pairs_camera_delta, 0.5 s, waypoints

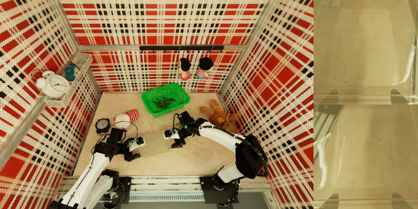R 75 235 785, -70 59 41, -26 -74 62, 66. L -102 270 751, 69 31 65, 26 74 -62, 66. Camera 880, 1 -64 -77

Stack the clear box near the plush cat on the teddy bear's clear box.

R: position x=+15 y=-9 z=+4 rotation rx=+0.6 ry=-0.4 rz=-0.4 grip=-1 | L: position x=+14 y=-15 z=+10 rotation rx=+0.4 ry=+0.0 rz=-0.1 grip=-1
